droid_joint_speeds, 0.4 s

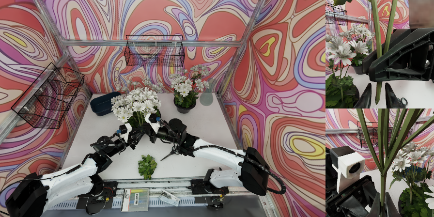R joints 54 71 44 25 -16 -1, 211 57 296, 35 93 -4, 93 -36 -1, 4. L joints -41 54 15 47 17 -1, 215 54 251, 52 -84 13, -85 -53 0, 22. Camera -145 -34 857, 64 -2 -77, -2 -100 1

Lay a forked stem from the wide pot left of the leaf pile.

[0.00, 0.00, 0.00, 0.00, 0.00, 0.00, 0.98, -0.01, 0.03, 0.02, -0.01, -0.02, 0.02, 0.84]
